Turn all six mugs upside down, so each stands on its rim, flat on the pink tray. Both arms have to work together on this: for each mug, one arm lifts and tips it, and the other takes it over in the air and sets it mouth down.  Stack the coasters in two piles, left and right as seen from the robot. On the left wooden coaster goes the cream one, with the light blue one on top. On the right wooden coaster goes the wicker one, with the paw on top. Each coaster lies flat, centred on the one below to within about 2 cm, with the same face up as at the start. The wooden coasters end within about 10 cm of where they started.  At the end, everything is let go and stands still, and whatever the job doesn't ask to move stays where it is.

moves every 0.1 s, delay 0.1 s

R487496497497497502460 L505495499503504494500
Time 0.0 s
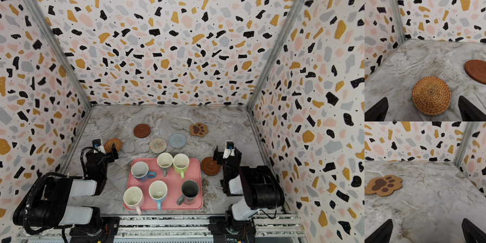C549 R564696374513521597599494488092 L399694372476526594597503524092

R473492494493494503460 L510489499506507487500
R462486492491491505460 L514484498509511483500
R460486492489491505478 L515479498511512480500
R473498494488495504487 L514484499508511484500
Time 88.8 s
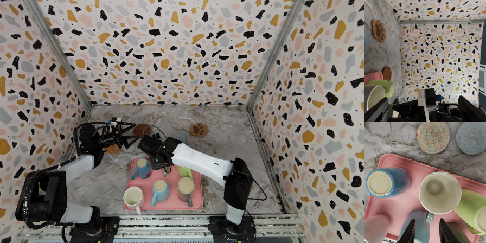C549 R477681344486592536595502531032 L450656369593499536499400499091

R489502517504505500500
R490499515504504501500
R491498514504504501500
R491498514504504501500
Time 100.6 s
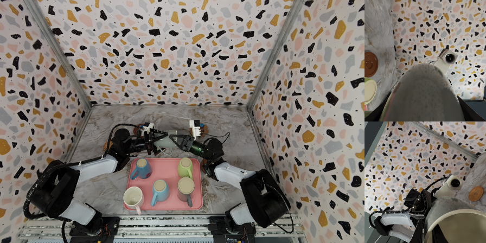C549 R489647357409479535499587550022 L487658359598499521499400501080

R499505500 L500494499503500499490
R499505500 L500494499
R499505500 L499494499
R514505500 L499494499
R529505501 L500495499
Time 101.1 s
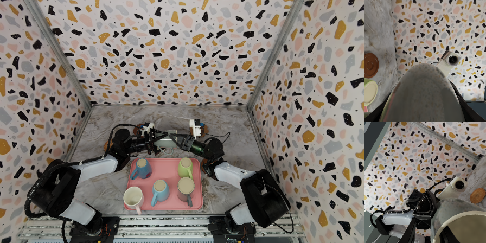C549 R490646357409478535499586551031 L487658359598499522499400501080

R542505501 L500495499
R540509489505500496500 L500496499
R530513476511499493500 L499497499
R512522466514498490500 L499501497501498506490
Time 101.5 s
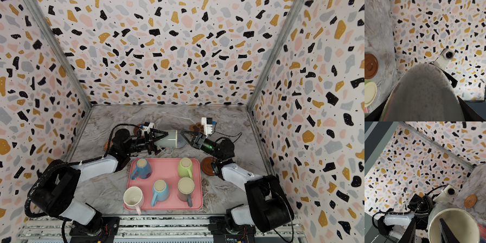C549 R503644359411475539502583556031 L487658359598499522499400499080

R502525464517499488500 L499506495500495513490
R498526467519501488540 L499509493500493519490
R497527469520502488540 L498508492501492523490
R495528470520502487540 L498511494502494525490
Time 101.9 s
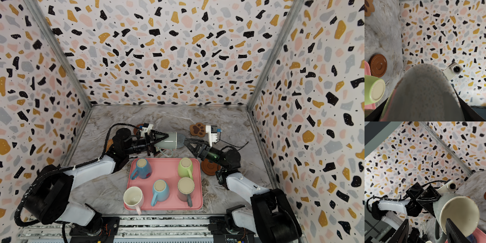C549 R505646348410474535509568572060 L487660357596509526510401499080

R496528471519503487521 L496518495501494528490
R496528473519504488512 L494522495500496529490
R496531475518505488500 L493523493499497530490
R496535478516506488500 L492520491500499529490
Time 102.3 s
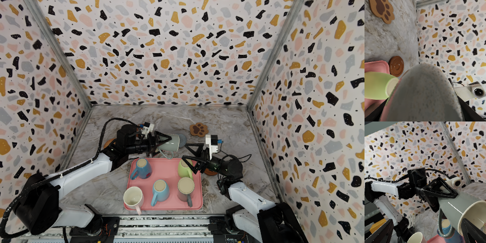C549 R504647337408473530515544588091 L487662356590531531534406497080

R497535479516507487500 L492517490501501529490
R498531489508506489500 L491516490502503528490
R498529499501505491500 L491518491501504529490
R497530507493504493500 L491521492500505529490
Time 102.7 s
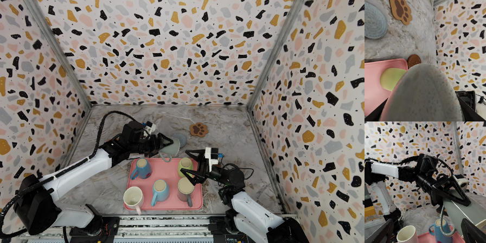C549 R504648329408471527522520595091 L487664354580552532556418492080

R497531507490502493500 L491526492499506530490
R497530506489501494500 L490527491499507530490
R497530506489500494500 L489525490499508530490
R497525505490500495500 L489523489499509529490
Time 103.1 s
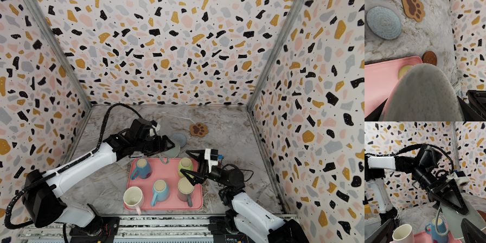C549 R504651329408474530525520595091 L486668353564571529576438483080

R498516503493500497500 L488521489498510529490
R499507501496500498500 L487521489498510529490
L486522488498510530490
R500499498 L485522487497511530490
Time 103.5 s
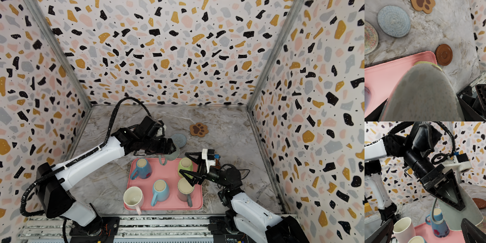C549 R503657331407480532526527593091 L487670352551582526585455474080

R500497498 L483522487497512530490
R500497499 L482521487496512530490
R500497499 L481521486496512530490
R500498499 L480521486496513530490
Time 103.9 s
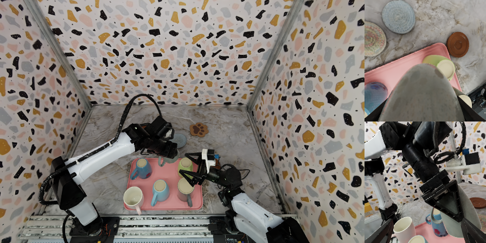C549 R503657331407480532526527593091 L487673350535591523589475461080

R500498499 L478520486495513531490
L478517487495509525490
L478514488495505519490
L478512488494502514490
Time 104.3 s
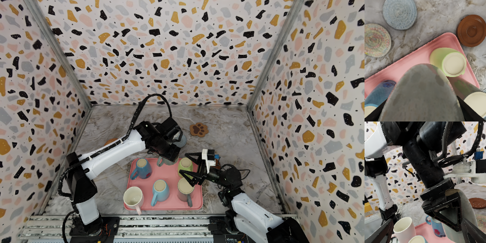C549 R503656330407480532526527593091 L487676349521596521586492450080

L479510490495500511490
L482509491495499510490
L483508492495498509490
L484508492495498508490
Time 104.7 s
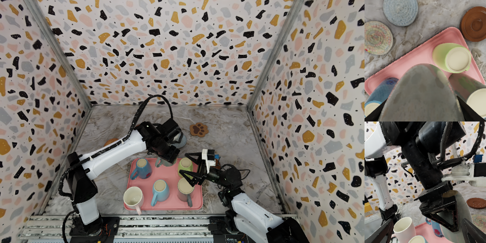C549 R503656330407480532526527593091 L486677348517596520585496448080

L488507493496499506490
L491505495497499505490
L494504496497499503490
L497503498
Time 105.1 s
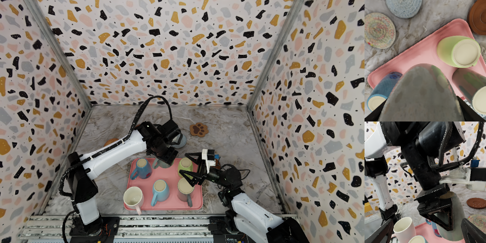C549 R503656330407480532526527593091 L483678346511598518586499449080

hold
hold
hold
hold
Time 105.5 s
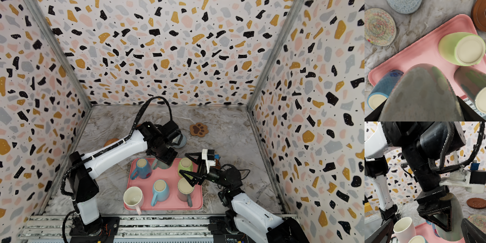C549 R503656330407480531526526593091 L482679346510598516586500449080

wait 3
L501514500501500499490
L501529500502500498490
L501544500503500498490
L500533500503500497490
L505524503507500494490
